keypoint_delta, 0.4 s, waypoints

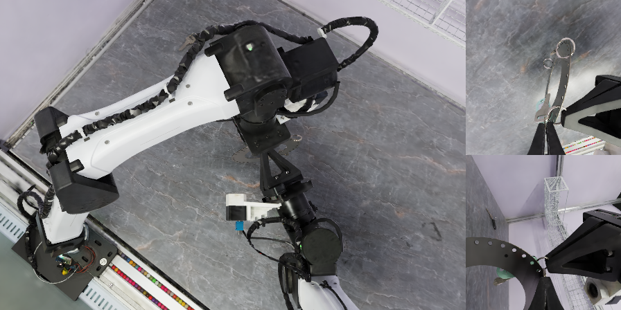R 61 599 175, -42 -17 89, 20 -98 -9, 2. L 43 576 201, 7 100 3, 43 0 -90, 2. Camera 769, 0 96 27, 100 0 0

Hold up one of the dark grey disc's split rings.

R500500500501496500499504500 L501500500498500503502500495
